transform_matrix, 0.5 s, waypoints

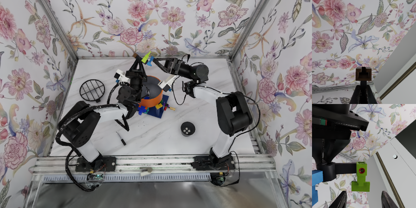R 353 -10 381, 9 93 36, -69 -20 69, 46. L 396 75 338, 91 -9 40, -35 35 87, 8. Camera -159 4 903, 50 -1 -87, -1 -100 0
right matrix: -0.716 -0.692 0.093 0.353 0.316 -0.203 0.927 -0.010 -0.622 0.693 0.364 0.381; gripper: 0.046
left matrix: 0.223 -0.347 0.911 0.396 0.931 0.353 -0.094 0.075 -0.289 0.869 0.402 0.338; gripper: 0.008

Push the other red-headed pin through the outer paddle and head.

right matrix: -0.804 -0.531 0.268 0.429 0.358 -0.071 0.931 -0.028 -0.475 0.845 0.247 0.401; gripper: 0.024
left matrix: 0.216 -0.348 0.912 0.396 0.933 0.349 -0.088 0.075 -0.287 0.870 0.400 0.338; gripper: 0.000
